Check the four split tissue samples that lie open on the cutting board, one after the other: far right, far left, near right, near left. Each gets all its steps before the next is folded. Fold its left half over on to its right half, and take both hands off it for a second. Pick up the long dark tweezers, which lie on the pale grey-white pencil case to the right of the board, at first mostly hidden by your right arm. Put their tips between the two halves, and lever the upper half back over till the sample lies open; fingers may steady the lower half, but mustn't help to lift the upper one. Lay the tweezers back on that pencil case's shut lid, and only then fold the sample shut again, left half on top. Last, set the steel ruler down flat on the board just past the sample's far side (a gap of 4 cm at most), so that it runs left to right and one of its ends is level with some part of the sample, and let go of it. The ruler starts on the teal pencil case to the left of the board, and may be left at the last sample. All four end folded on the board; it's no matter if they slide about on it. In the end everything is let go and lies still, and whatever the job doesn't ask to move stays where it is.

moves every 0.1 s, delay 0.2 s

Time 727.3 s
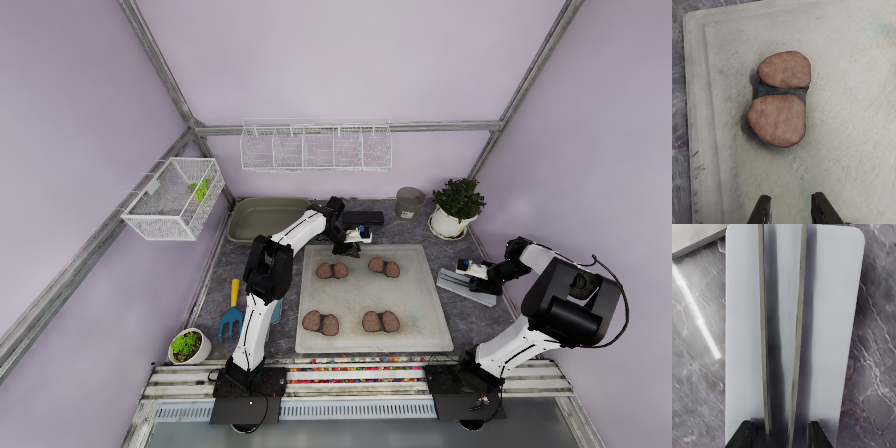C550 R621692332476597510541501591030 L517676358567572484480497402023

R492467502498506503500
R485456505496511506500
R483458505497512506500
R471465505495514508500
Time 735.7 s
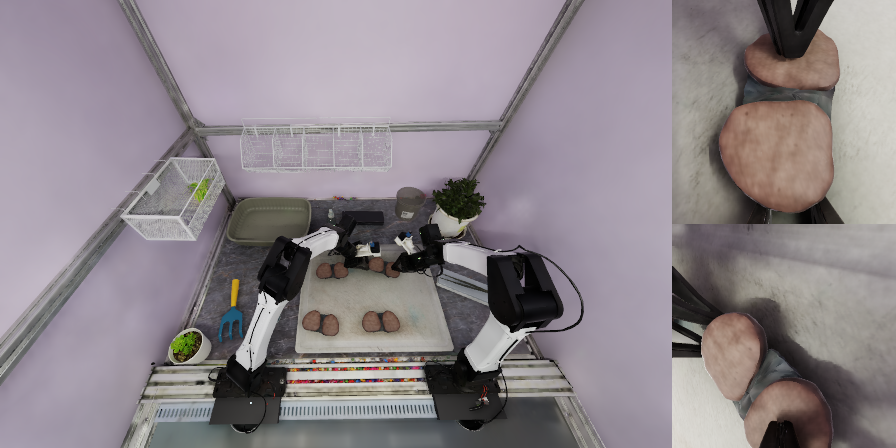C550 R552692351440578517579554527000 L528695356566573485483495402023

R504510496497501497500 L512464499502502498500
R504510496497501497500 L515458498502502497500
R503509496497501497500 L521455497503502496500
R503509495497501497500 L526454496503502495500
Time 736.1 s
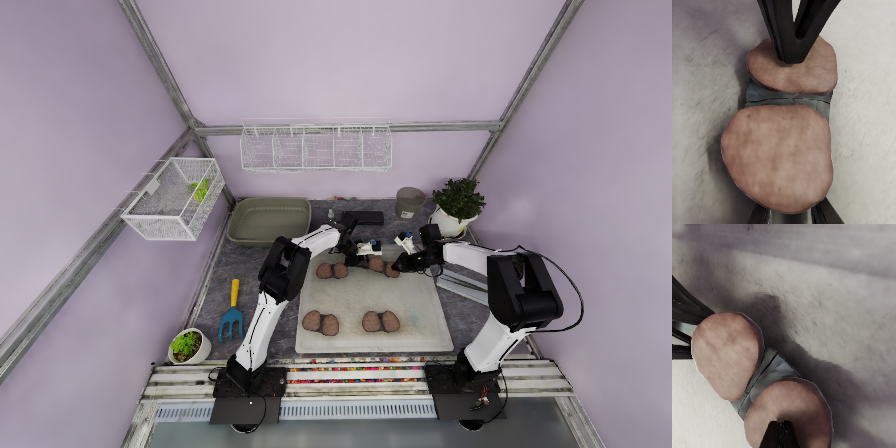C550 R552692351440578517579554527000 L528691356564575484484494402023

R503509495497501497500 L535455493503502494500
R503510495497501497500 L542456490503503494500
R503510495497501497500 L549465487502503494500
R503510495497501497500 L553477483501504495500
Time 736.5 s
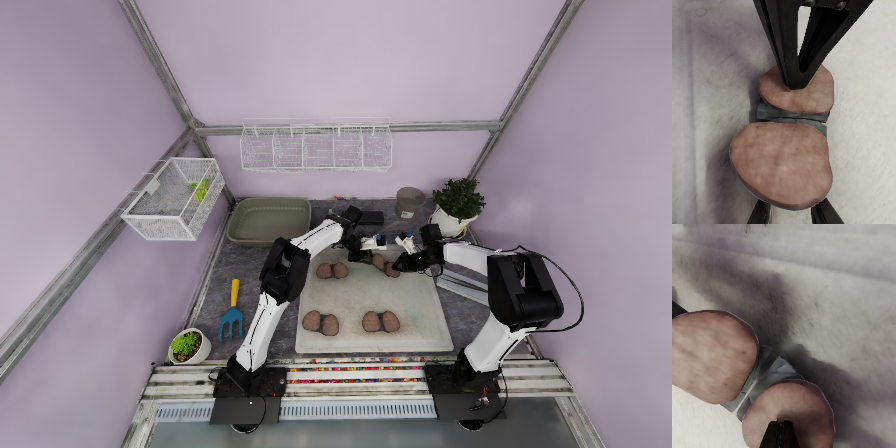C550 R553692351441578518580554527000 L532683357564576487485495401023

R511498491497501497500 L543495485499502497500
R520486488496501497500 L529506491497500500500
R527475486497500497500 L504498500496493501526
R533465485497500497500 L490490502496488503526
